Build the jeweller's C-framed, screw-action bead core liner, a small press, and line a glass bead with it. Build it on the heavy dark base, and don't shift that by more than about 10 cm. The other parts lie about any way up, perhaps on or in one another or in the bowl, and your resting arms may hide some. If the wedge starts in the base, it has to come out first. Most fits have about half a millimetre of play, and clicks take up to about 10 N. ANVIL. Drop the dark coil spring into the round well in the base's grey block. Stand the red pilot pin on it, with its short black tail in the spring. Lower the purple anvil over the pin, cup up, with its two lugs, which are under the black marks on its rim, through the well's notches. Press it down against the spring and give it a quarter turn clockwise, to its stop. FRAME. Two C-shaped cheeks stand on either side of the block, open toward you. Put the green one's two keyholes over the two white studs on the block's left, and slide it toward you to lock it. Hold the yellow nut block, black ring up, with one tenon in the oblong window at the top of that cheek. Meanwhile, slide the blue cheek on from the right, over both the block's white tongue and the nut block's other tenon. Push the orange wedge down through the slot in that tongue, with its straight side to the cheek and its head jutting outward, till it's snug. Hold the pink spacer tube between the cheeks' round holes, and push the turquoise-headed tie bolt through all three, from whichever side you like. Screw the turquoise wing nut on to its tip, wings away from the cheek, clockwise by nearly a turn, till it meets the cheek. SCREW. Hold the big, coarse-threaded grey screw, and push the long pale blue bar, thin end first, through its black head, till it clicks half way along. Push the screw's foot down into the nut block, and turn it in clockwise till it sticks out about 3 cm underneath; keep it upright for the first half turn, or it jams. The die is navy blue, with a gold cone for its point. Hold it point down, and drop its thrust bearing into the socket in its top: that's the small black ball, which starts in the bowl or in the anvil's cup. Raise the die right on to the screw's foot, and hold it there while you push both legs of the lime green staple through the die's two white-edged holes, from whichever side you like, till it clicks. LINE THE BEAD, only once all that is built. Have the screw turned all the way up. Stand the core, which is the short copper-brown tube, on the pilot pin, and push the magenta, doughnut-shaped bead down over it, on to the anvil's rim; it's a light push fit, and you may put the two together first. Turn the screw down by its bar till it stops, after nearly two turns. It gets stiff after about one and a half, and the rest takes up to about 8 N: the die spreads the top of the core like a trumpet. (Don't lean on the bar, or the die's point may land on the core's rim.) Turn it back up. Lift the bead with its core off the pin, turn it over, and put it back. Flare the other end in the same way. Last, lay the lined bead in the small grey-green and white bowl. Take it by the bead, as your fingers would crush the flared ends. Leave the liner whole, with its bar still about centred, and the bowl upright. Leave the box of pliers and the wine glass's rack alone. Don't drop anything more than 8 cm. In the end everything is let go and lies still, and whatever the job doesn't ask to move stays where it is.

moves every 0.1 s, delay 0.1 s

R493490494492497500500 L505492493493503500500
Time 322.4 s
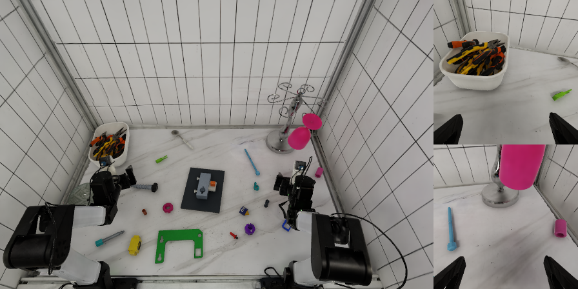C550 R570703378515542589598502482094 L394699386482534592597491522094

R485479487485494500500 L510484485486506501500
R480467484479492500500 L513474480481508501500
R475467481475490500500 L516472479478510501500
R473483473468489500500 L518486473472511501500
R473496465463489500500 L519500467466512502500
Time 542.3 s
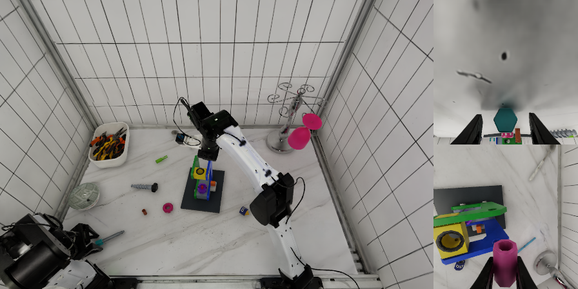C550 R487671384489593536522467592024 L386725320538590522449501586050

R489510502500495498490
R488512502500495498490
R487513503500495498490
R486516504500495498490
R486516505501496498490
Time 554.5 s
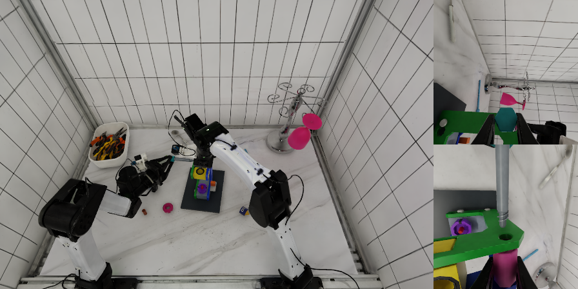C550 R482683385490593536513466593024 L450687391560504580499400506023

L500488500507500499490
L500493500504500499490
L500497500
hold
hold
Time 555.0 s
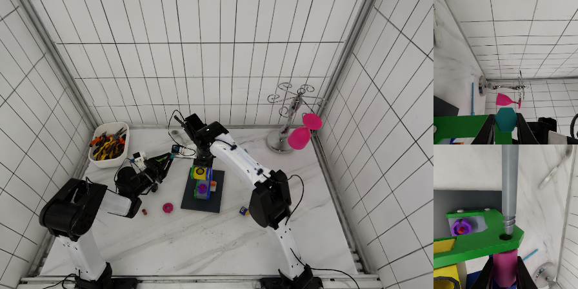C550 R482683385490593536513466593024 L450683391560497580498400498023

L500502500
L500502500
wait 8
L502502499
L505503498
L507503497
L505503498
L501502499
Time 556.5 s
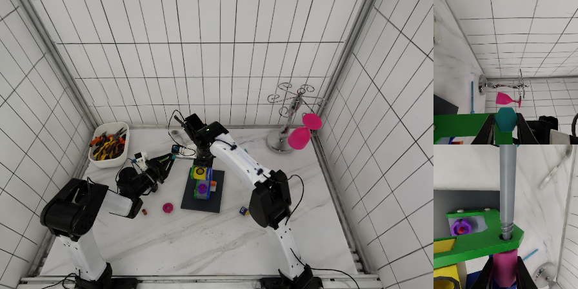C550 R482683385490593536513466593024 L452683390561498579498400498023

L498501500
L498501500
L498501500
L498501500
L499501500
L499501499
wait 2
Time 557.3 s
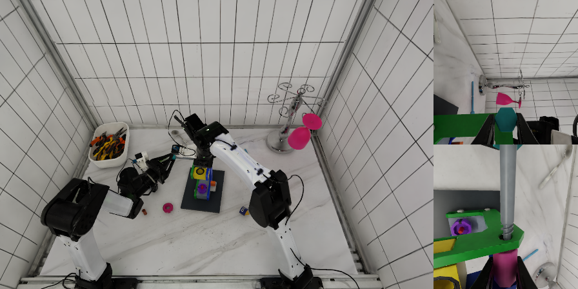C550 R482683385490593536513466593024 L452684390560498580498400499023

hold
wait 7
L503499500
L506498500
L507498499
L509498499
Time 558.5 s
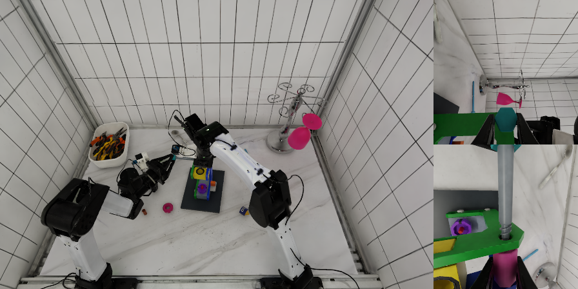C550 R482683385490593536513466593024 L452684390560498580498400499023

L509498500
L510498500
L509498500
L510498500
L510498501
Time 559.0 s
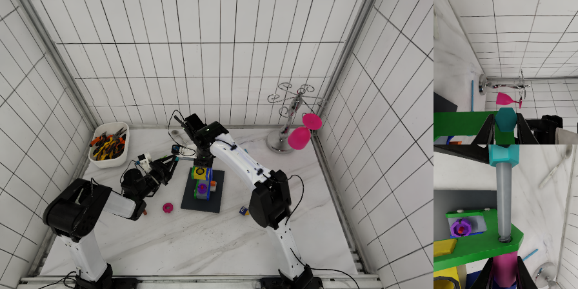C550 R482683385490593536513465593024 L455684389559498580498400499023

L510498501
L511498501
L512498501
L512498501
L513498501
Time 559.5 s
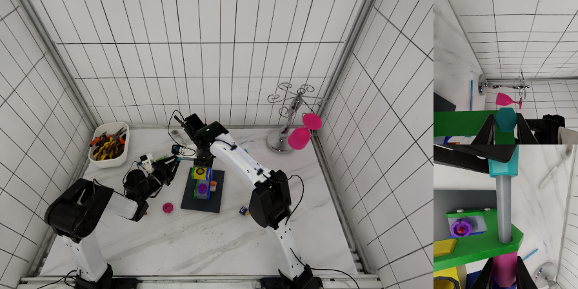C550 R482683385490593536513465593024 L457684389559498581498400499023

L513498501
L513499501
L513499501
L514498501
L512498501
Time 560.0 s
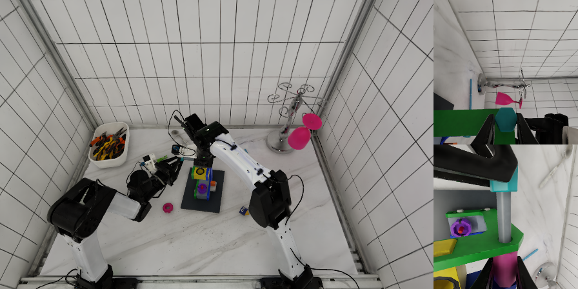C550 R482683385490593536513465593024 L460684388559498581498400499023

L513499501
L514499501
L514499501
L513499501
L513499501
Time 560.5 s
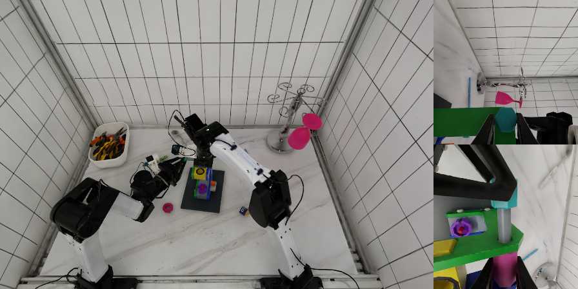C550 R482683385490593536513465593024 L463684388559498581498400499023

L513499501
L514499501
L514499501
L513499501
L511499501
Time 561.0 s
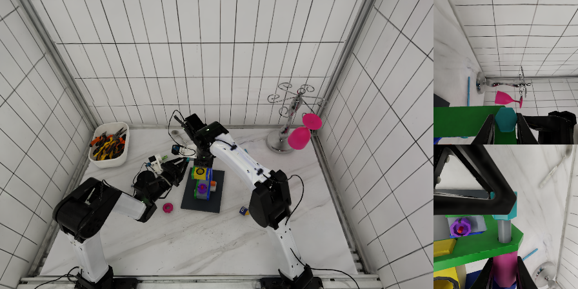C550 R483683385491593536513465593024 L465684388558498581497400499023

L511499501
L511499501
L511499501
L500500500500500500490
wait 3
R499501500500500501516
R499502500500500501516
